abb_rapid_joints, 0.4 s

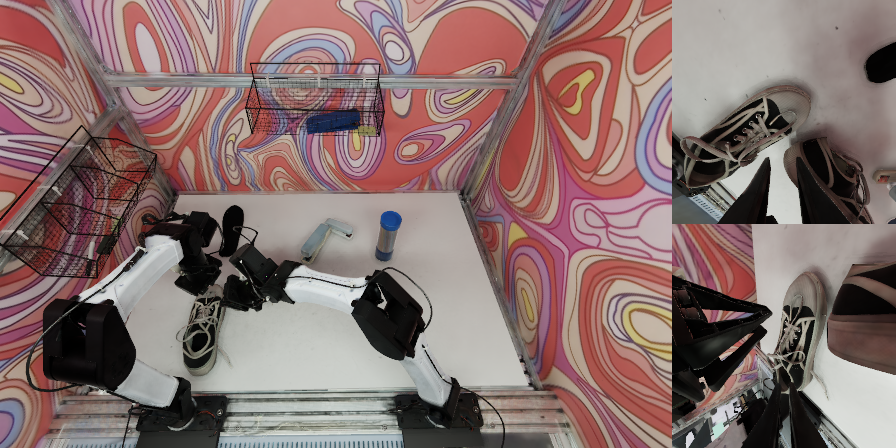R joints 59 123 95 -17 -23 66, 227 223 130, -2 77 -64, 5 -64 -77, 7. L joints -9 89 70 -68 -7 -73, 277 286 121, 5 11 -99, 91 -42 0, 25. Camera -118 -57 873, 63 -1 -78, -1 -100 0
T_ROB_R: MoveAbsJ [59.4,122.5,95.4,-16.9,-23.5,66.4], vmax, fine, tool0;
T_ROB_R: g_MoveTo 6.8;
T_ROB_L: MoveAbsJ [-8.5,89.4,69.6,-67.9,-7.5,-73.1], vmax, fine, tool0;
T_ROB_L: g_MoveTo 25.1;

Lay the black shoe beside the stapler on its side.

T_ROB_L: MoveAbsJ [-11.6,77.2,61.3,-75.6,-9.2,-97.5], vmax, fine, tool0;
